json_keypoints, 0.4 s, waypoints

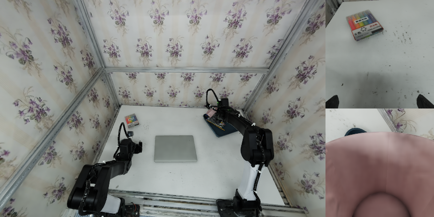R 534 -344 126, 62 -22 -76, 47 -67 58, 86. L 376 270 76, 86 0 -51, -4 -100 -7, 95. Camera -91 62 862, 70 0 -71, -3 -100 -3
{"right": {"points": [459.4, -318.2, 216.3, 508.8, -308.7, 95.1, 558.6, -379.5, 156.1]}, "left": {"points": [272.7, 269.4, 137.6, 373.7, 212.6, 72.4, 377.8, 326.9, 79.9]}}

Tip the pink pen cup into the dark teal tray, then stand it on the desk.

{"right": {"points": [458.4, -283.8, 202.6, 541.3, -239.1, 113.0, 572.2, -324.2, 154.7]}, "left": {"points": [272.7, 269.4, 137.7, 373.8, 212.6, 72.5, 377.8, 326.9, 80.0]}}
